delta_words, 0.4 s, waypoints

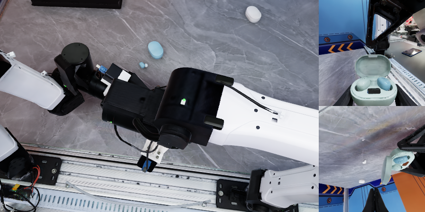R 31 497 226, 6 84 53, -88 -21 42, 0. L -28 555 255, 90 2 -44, -44 3 -90, 58. Camera 701, 0 91 42, 100 0 0

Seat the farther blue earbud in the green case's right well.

R right 2 down 13 away 2 tipleft 1 L close 12
